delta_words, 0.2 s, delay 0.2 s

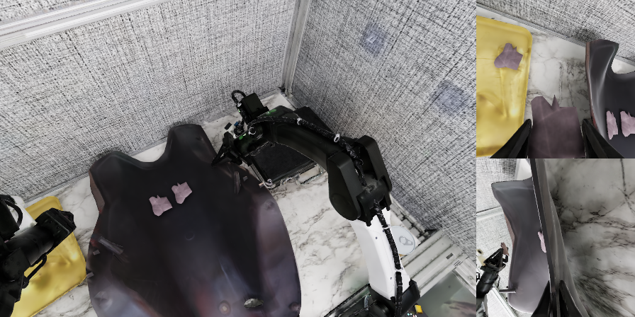R -67 641 383, -78 57 -25, 60 79 -9, 8. L -421 588 188, -21 77 60, 72 -29 63, 51. Camera 752, -1 85 53, 100 1 0

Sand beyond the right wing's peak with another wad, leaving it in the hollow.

R right 0 tipaway 0 close 6 L right 75 up 66 away 13 tipaway 5 ccw 4 tipright 7 close 41
